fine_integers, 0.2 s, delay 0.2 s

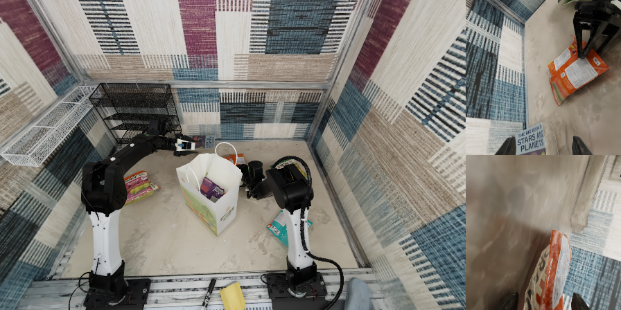R 499 -112 31, 76 52 -40, 27 31 91, 41. L 523 75 184, 27 -86 -44, -71 12 -69, 45. Camera -109 -69 807, 68 -3 -73, -4 -100 1
49890,-11237,3090,9446,20361,12641,4137,52291,7534,18386,12028,-21916,15372,4455

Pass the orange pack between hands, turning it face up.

50392,-11035,2923,9603,20372,12565,814,52289,7548,18366,12029,-21915,15369,4512
